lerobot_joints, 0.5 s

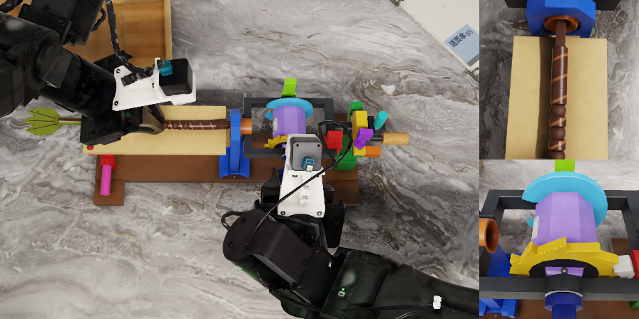R joints 64 80 36 -5 49 43, 255 -86 109, 86 3 -51, 2 -100 -2, 35. L joints -21 101 77 -51 33 63, 320 85 129, 2 -59 -81, -100 -2 -1, 9. Camera -4 -6 834, 36 -2 -93, 1 -100 3
{"right_j1.pos": 63.6, "right_j2.pos": 80.0, "right_j3.pos": 35.6, "right_j4.pos": -5.4, "right_j5.pos": 49.4, "right_j6.pos": 43.0, "right_grip.pos": 38, "left_j1.pos": -20.5, "left_j2.pos": 100.9, "left_j3.pos": 77.4, "left_j4.pos": -50.9, "left_j5.pos": 32.9, "left_j6.pos": 63.3, "left_grip.pos": 10}

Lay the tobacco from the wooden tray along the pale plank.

{"right_j1.pos": 63.6, "right_j2.pos": 80.0, "right_j3.pos": 35.6, "right_j4.pos": -5.4, "right_j5.pos": 49.4, "right_j6.pos": 43.0, "right_grip.pos": 0, "left_j1.pos": -19.2, "left_j2.pos": 101.3, "left_j3.pos": 76.5, "left_j4.pos": -51.0, "left_j5.pos": 34.9, "left_j6.pos": 66.2, "left_grip.pos": 0}
